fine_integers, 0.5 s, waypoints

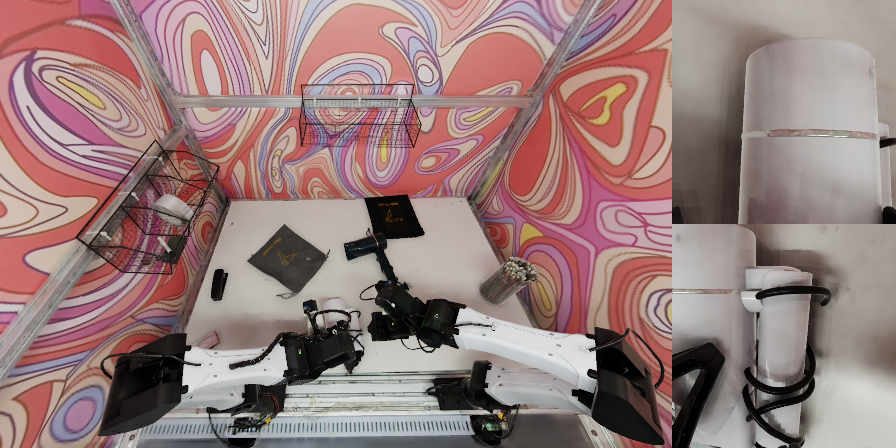R 145 -36 88, 16 48 -86, 14 -87 -46, 0. L 157 79 46, 63 -24 -74, 16 -89 42, 88. Camera -60 62 799, 64 0 -77, -1 -100 -1
14546,-3573,8767,-26275,-1371,-2643,0,15711,7904,4646,26044,4146,8867,8836

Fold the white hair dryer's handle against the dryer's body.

14546,-3573,8767,-26270,-1266,-2543,0,15515,8306,4046,26378,4037,8748,8854
